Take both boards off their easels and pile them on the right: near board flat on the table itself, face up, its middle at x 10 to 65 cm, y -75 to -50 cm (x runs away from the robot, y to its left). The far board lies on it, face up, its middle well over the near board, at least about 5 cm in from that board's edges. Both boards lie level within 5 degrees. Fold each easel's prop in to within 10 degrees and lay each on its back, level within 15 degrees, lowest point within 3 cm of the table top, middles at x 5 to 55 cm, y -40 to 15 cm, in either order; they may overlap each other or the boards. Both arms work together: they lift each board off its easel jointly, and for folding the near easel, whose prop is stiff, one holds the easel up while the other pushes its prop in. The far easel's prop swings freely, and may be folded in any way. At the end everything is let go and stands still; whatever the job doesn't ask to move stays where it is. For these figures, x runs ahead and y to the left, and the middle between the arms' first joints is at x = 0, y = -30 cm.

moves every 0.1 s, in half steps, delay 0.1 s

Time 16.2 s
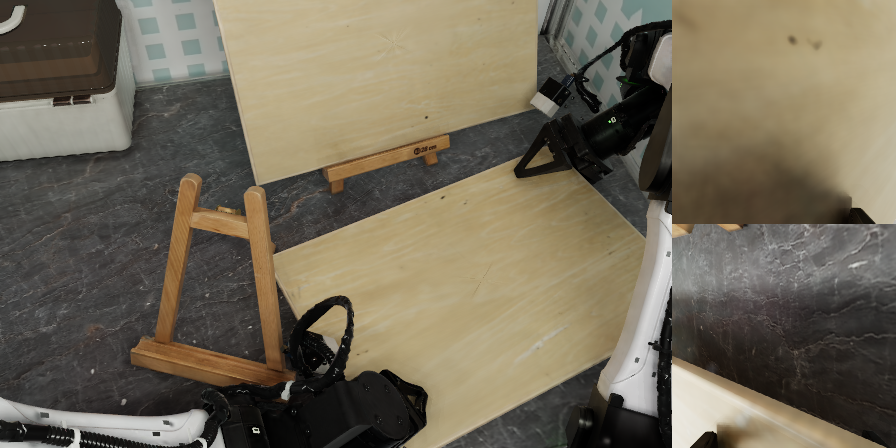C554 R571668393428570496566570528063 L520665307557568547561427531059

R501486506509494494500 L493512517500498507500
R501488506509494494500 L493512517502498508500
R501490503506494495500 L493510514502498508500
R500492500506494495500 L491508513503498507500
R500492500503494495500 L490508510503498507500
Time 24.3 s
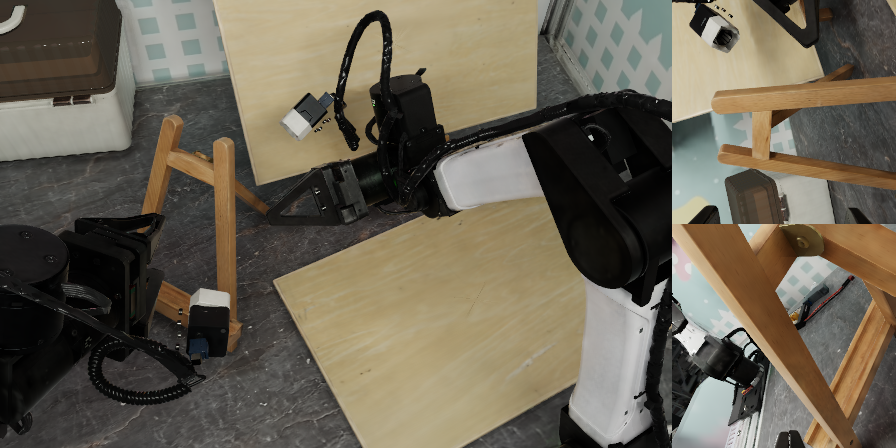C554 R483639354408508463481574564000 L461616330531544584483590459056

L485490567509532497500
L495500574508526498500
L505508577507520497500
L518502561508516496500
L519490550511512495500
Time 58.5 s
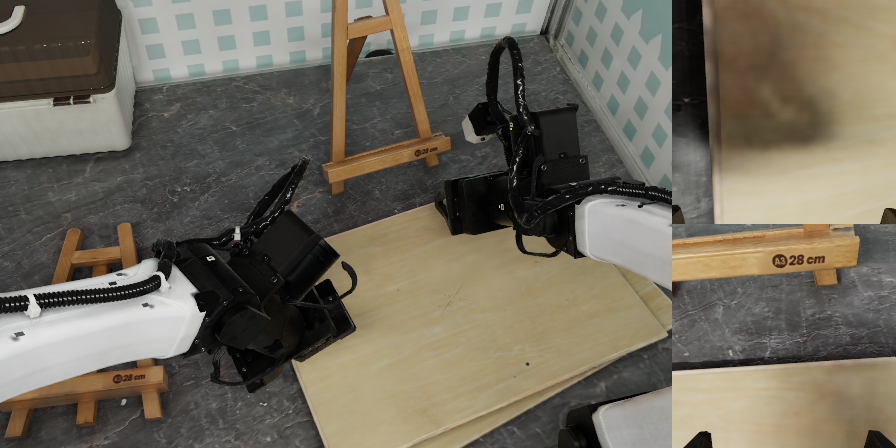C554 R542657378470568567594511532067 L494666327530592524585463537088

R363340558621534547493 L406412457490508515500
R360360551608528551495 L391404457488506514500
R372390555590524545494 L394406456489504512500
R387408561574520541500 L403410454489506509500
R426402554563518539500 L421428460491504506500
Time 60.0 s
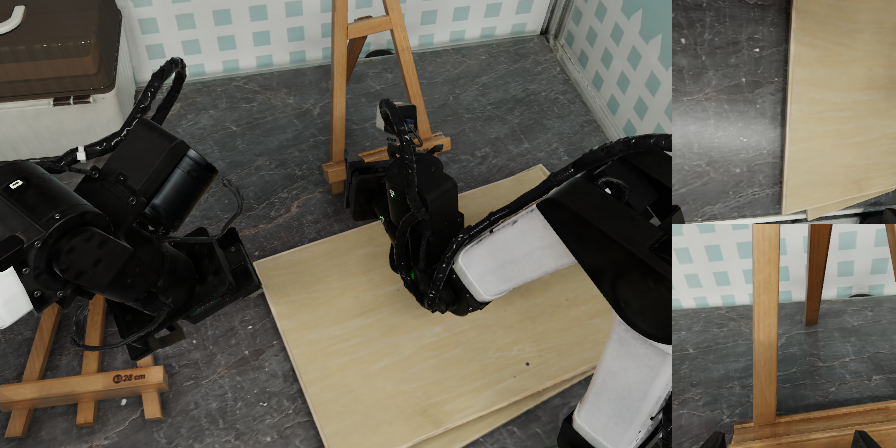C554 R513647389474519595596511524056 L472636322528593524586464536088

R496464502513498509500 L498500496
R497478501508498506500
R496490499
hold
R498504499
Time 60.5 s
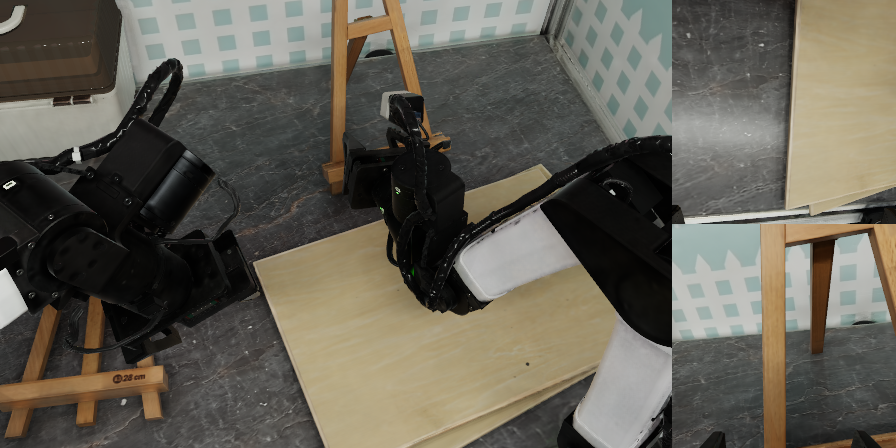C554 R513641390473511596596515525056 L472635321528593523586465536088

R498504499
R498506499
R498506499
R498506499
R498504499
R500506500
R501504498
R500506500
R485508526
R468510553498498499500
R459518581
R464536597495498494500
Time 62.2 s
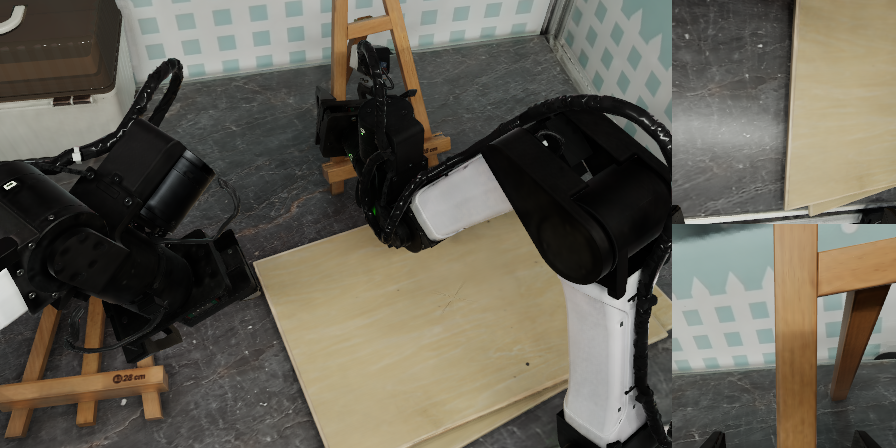C554 R504640411472508596595516527056 L472635322529593523586465536088

R501534516495502494500
R503534509495502494500
R504532508495502494500
R504532508493502495460
R504532508493502495460
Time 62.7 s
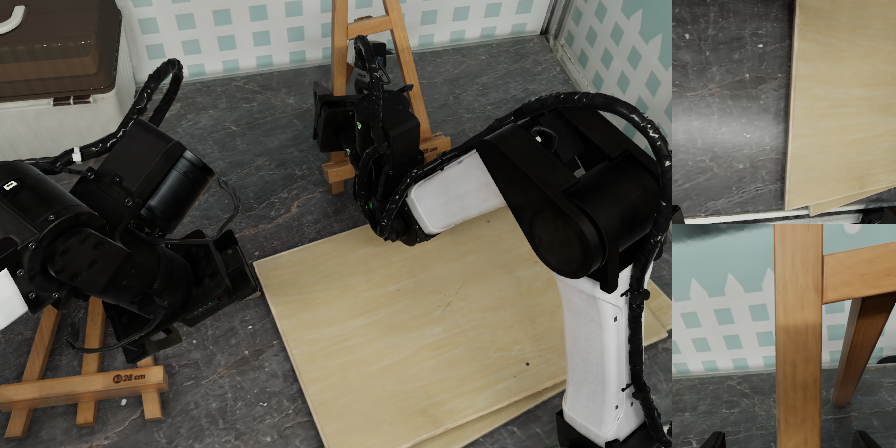C554 R503641412472508596595516527047 L472635322528593523586465536088

R504528508495502497463
R504520505495500497482
R506520502495500497483
R504520501495500497483
R507510497490500493490
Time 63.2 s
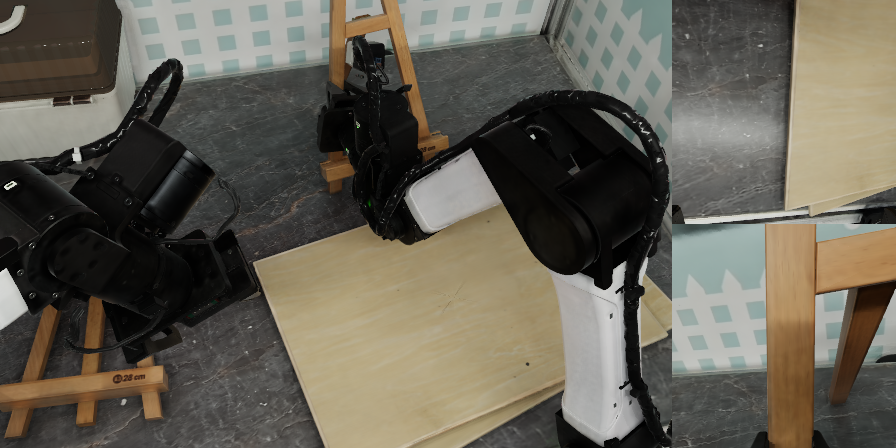C554 R503642414472509596595516527018 L472635322528593523586465536088

R506500495485500490490
R503468485484490491490
R500434476484482491490
R509430438483450493490
R514428405486424495490
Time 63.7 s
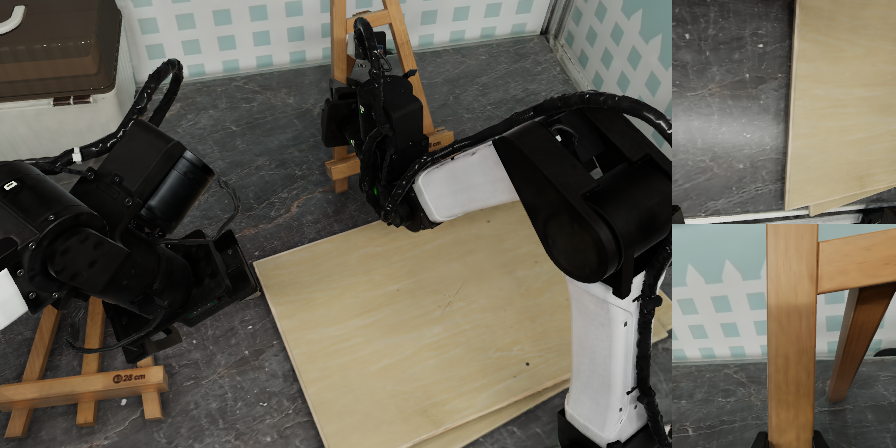C554 R504640413468517593594514530018 L472635322528593523586465536088

R535440383491412499490
R540448375496408499490
R543462374498408499490
R544472373499408497490
R547482387502418497490
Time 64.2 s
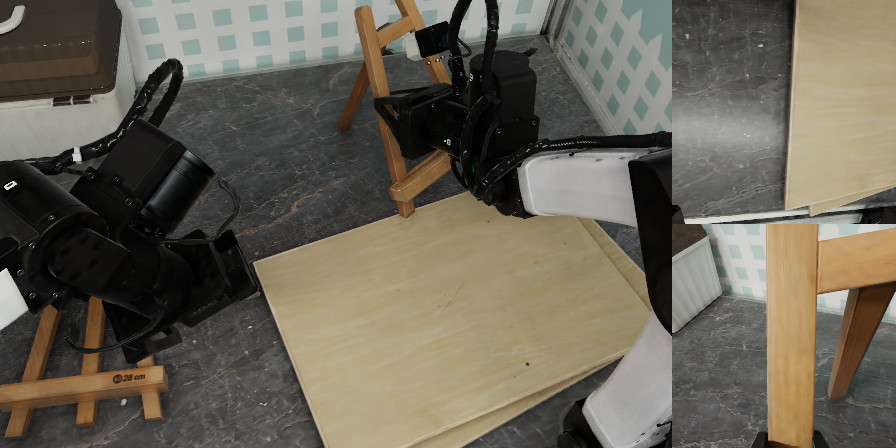C554 R519636398435529570575518563018 L472635322528593523586465536088

R545490400505426496490
R531488427507444497490
R524482451506460499490
R505480465504474501490
R494480474504482501490
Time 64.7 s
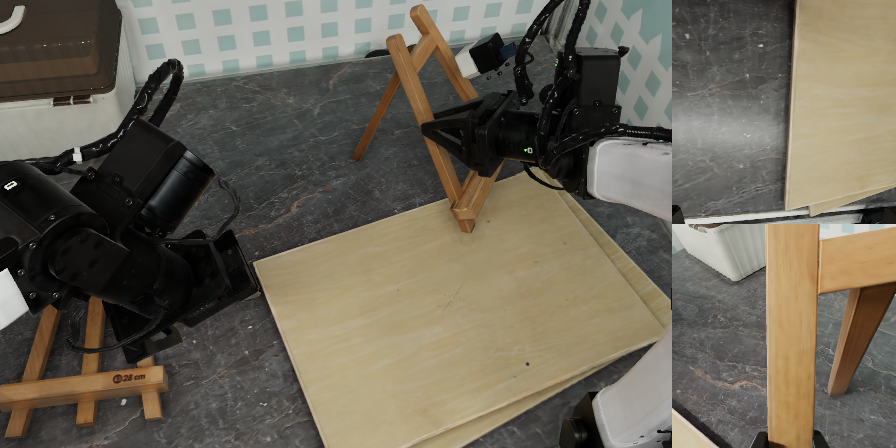C554 R531636389418531549555516582018 L472635322528593523586465536088

R486480481504486501490
R487480484503490502490
R487480486503492502490
R489480488505492503490
R491480489503494502490
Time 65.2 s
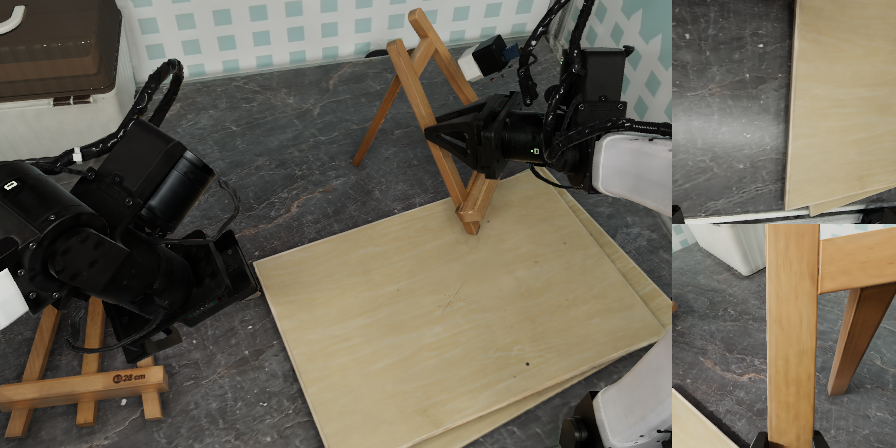C554 R531636387416532544551516585018 L472635322528593523586465536088

R493480493503496502490
R495480497506498502490
R497482498506498502490
R497482501507498500490
R497484501507498500490
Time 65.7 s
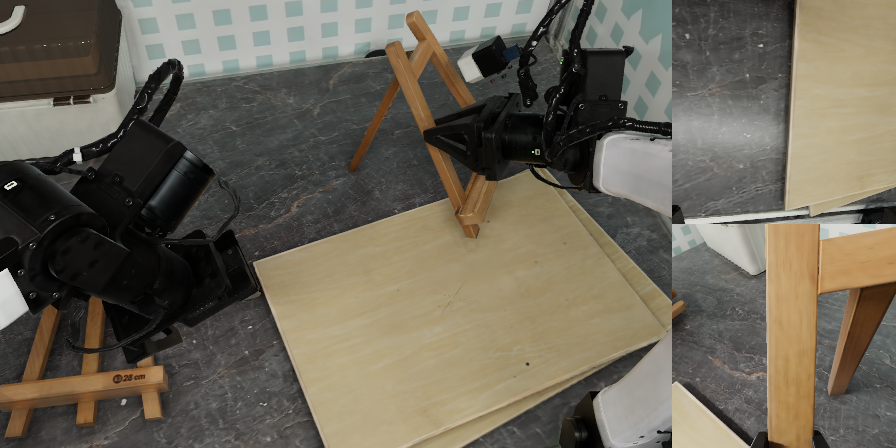C554 R531636386415532542549518585018 L472635322528593523586465536088

R498484503507500500490
R498484503509500501490
R498488503507500500490
R498490506507500500490
R499494504
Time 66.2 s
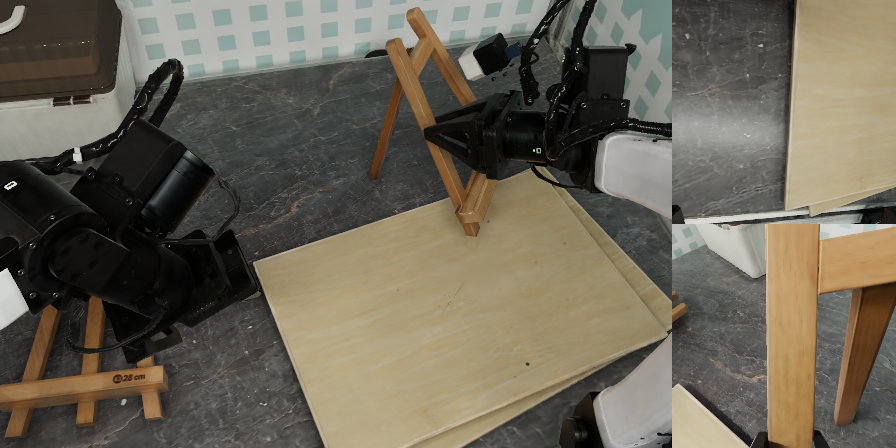C554 R531634385415531543549517586018 L472635322528593523586465536088

R499498504
hold
hold
hold
hold
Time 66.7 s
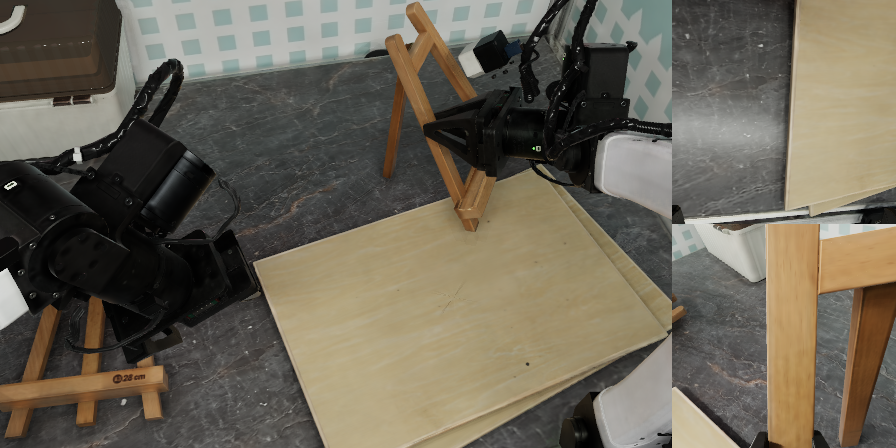C554 R531633386415530543549515586018 L472635322528593523586465536088

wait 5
R485512507498498496490
R471520517496498492490
R442532528490492486490
R424542540488490479490
R413540537484486474490
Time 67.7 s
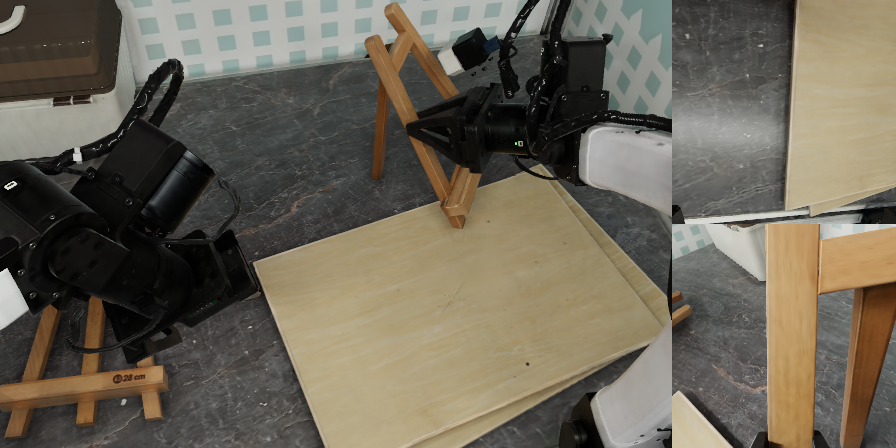C554 R523634388413532539545514588018 L472635322528593523586465536088

R412538529481484467490
R415546521480484462490
R417554515482480459490
R422574504484476453490
R427590496483474447490
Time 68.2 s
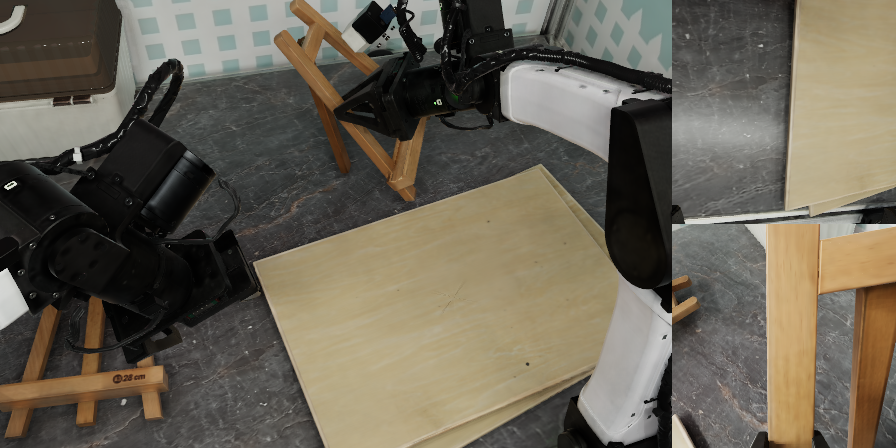C554 R501635394415546524532511594018 L472635322528593523586465536088

R435606484485474441490
R444614479486476439490
R459626472488478436490
R470630470491480433490
R484638467492482431490
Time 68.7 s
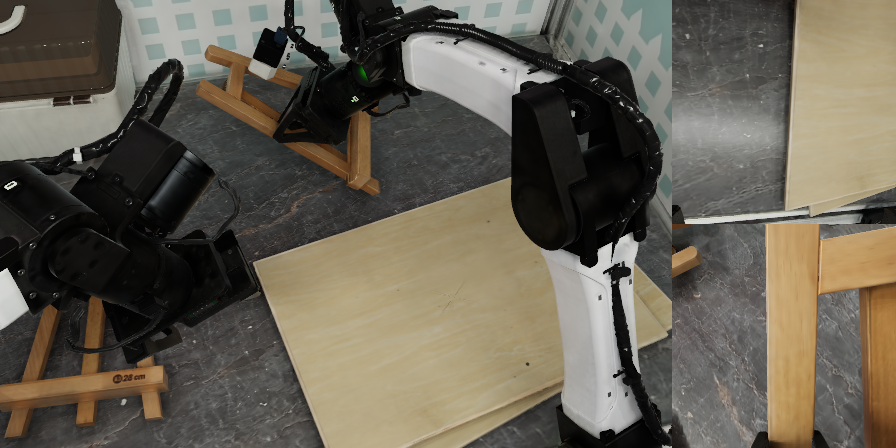C554 R482647394428569508517506598018 L472635322528593523586465536088

R493640468494484428490
R503632471495488433490
R512622476497490437490
R519594479495494451490
R521570488496496463490
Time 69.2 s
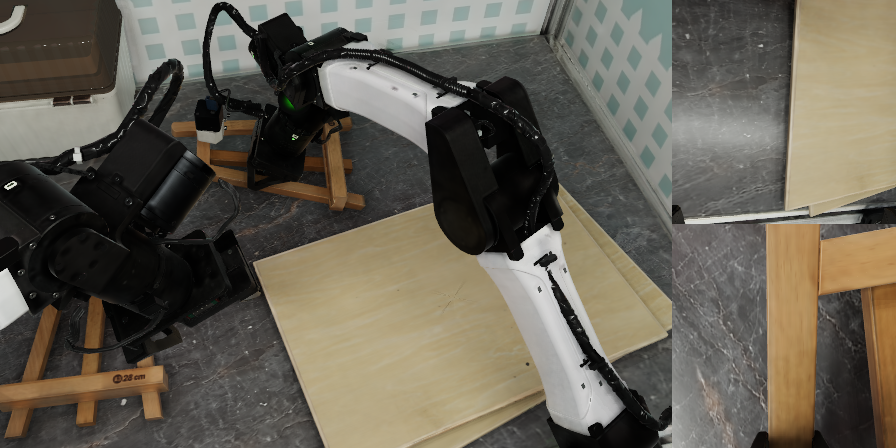C554 R473667390452588503507501600018 L472635322528593523586465536088

R528548491495498472490
R530536492495500479490
R530532492494500481490
R528532491493500483490
R527532489493500483533
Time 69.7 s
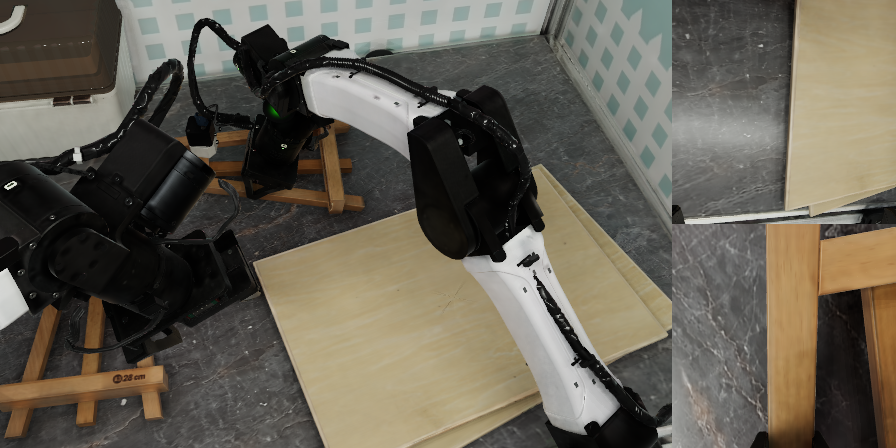C554 R472670390459591503506499600018 L472635322528593523586465536088

R527534489493500485533
R525532488493500485526
R523534484491500489500
R520530485491500489500
R515522489493500493500
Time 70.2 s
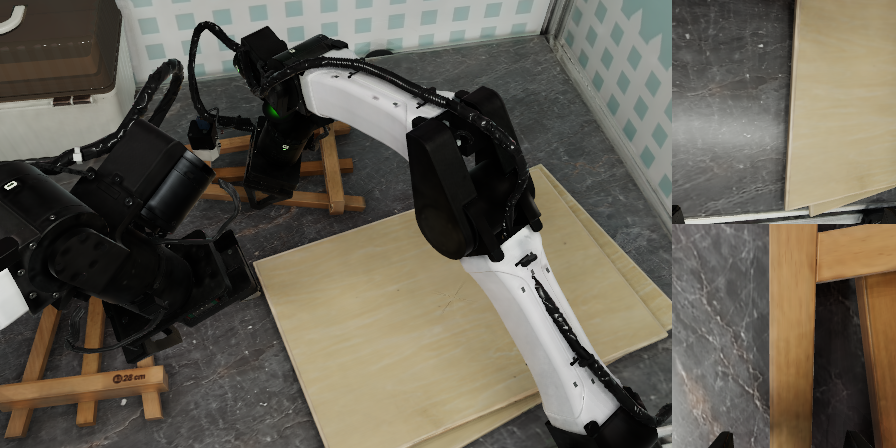C554 R474672390463593503505499600049 L472635322528593523586465536088

R523492484492500494500
R533462481492500494500
R544418479491498496500
R552374485494500498500
R542344510505502506500
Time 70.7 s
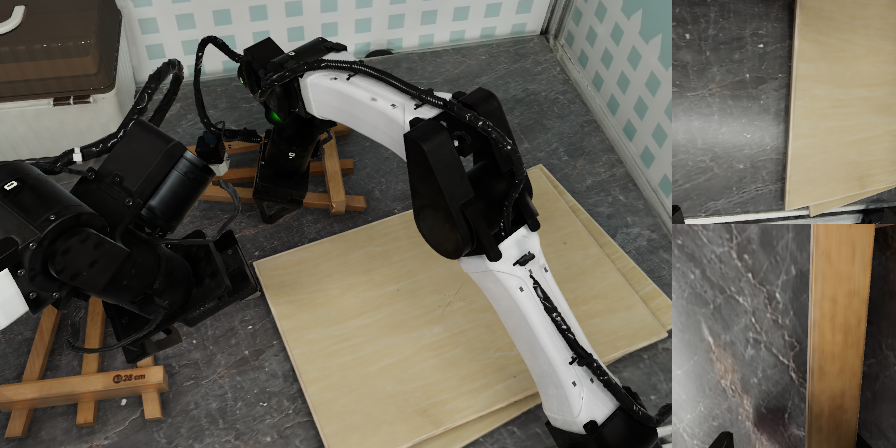C554 R479673385470595495504507600049 L472635322528593523586465536088

R531336522513502514500
R518372513513502514500
R512410501509500511500
R506442492504500508500
R502454494504500508500
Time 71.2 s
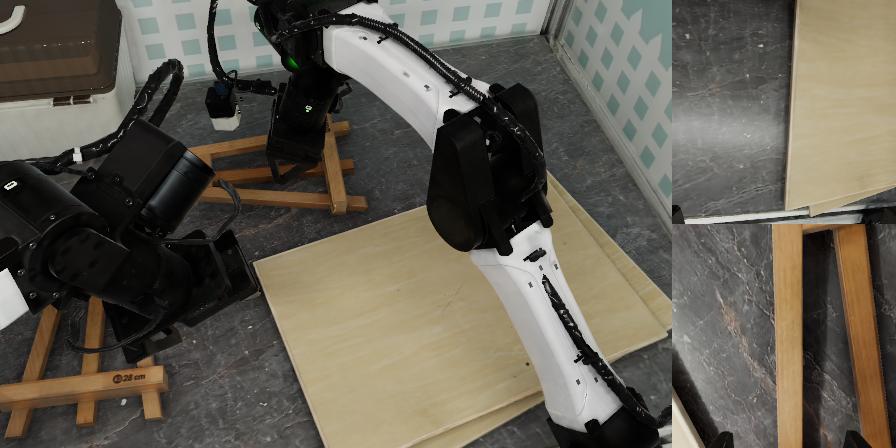C554 R484657389468595499505503600049 L472635322528593523586465536088

R499456497504500508500
R500456500506500509500
R499456502506500509500
R497462501504500508500
R498478503
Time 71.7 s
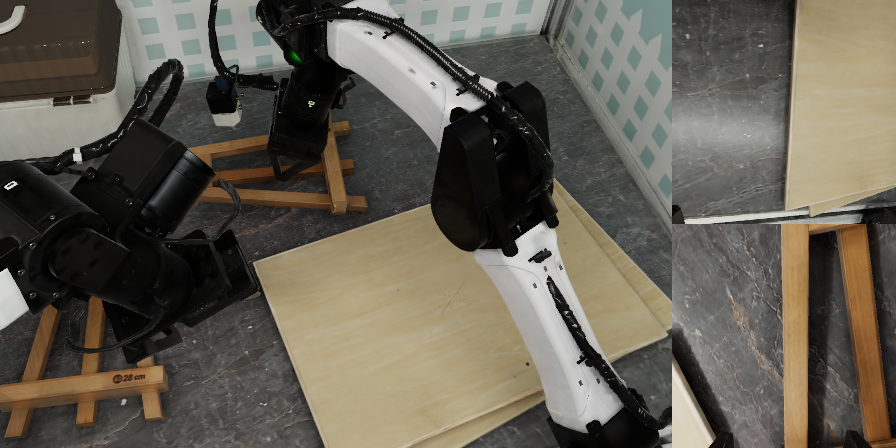C554 R484653388467594500505502600049 L472635322528593523586465536088

R498496503
R498504503
R499510502
R499512502
R499512502
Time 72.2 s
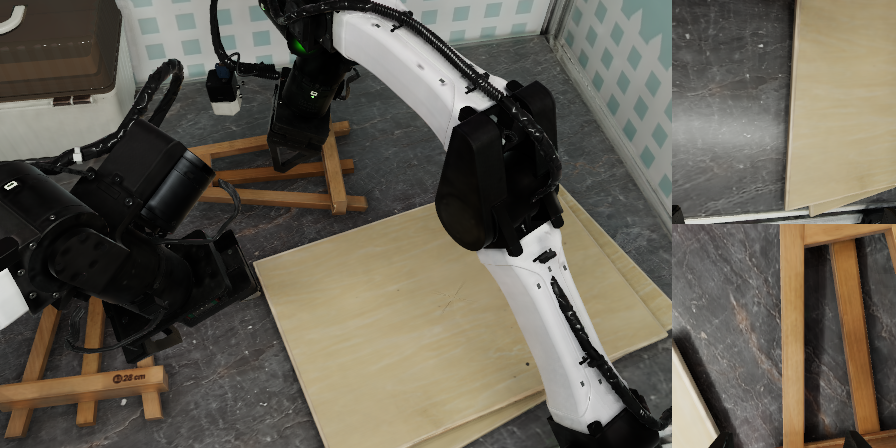C554 R484649388464593500505501600049 L472635322528593523586465536088

R499512502
R499514502
R500514500
R500514500
R500512500
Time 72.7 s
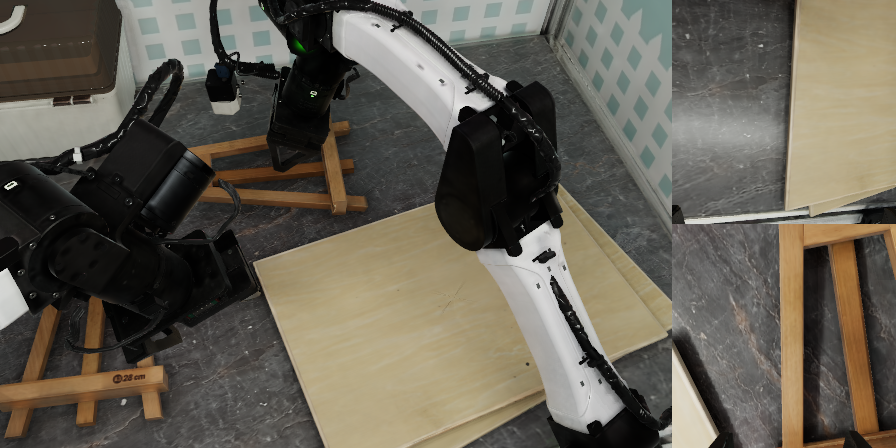C554 R484649388464593500505501600049 L472635322528593523586465536088

R500508500
R500504500
hold
hold
hold
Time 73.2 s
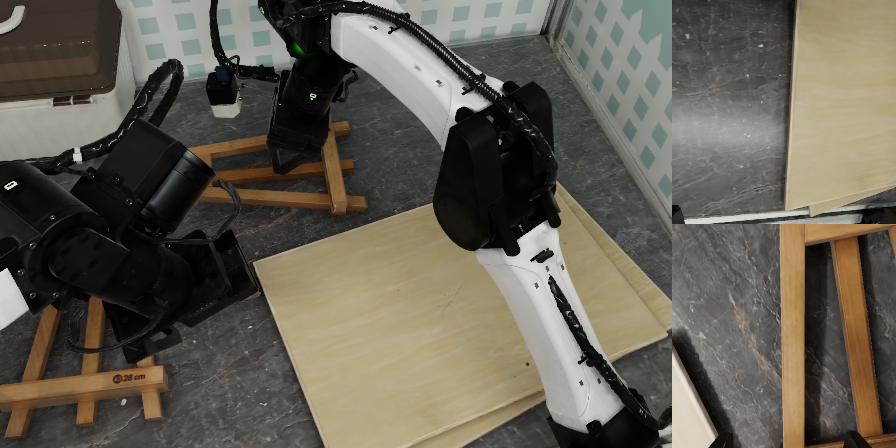C554 R484651388465594500505502600049 L472635322528593523586465536088

hold
hold
hold
hold
hold
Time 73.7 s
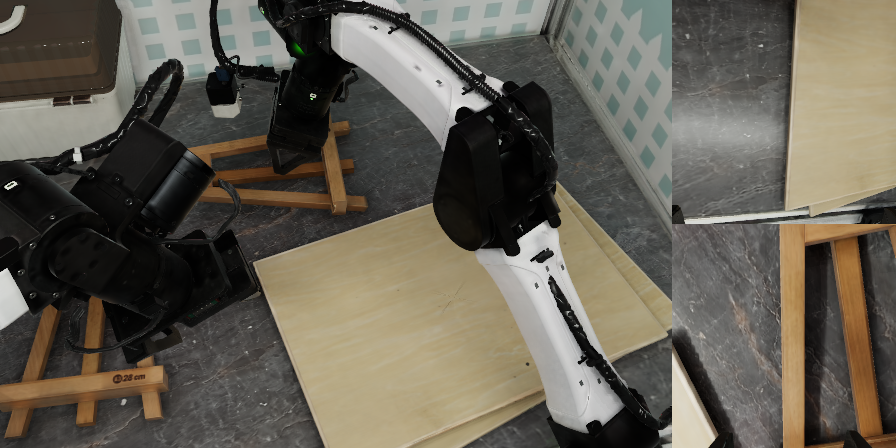C554 R484651388465594500505502600049 L472635322528593523586465536088

hold
hold
hold
hold
hold
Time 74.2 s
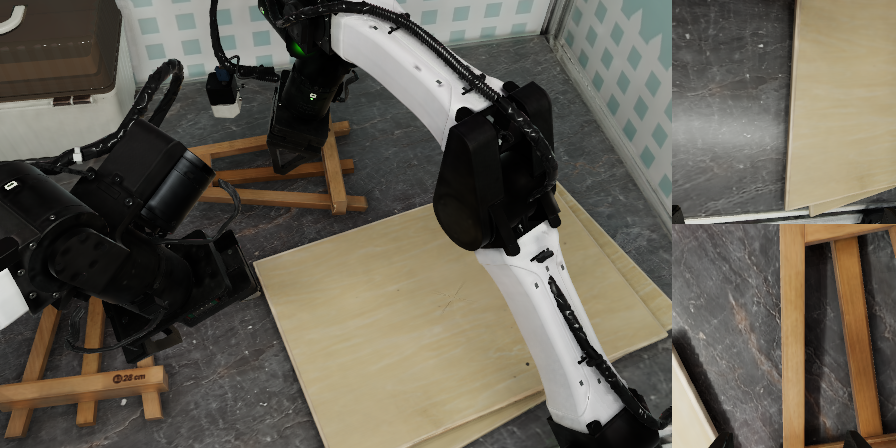C554 R484651388465594500505502600049 L472635322528593523586465536088

done
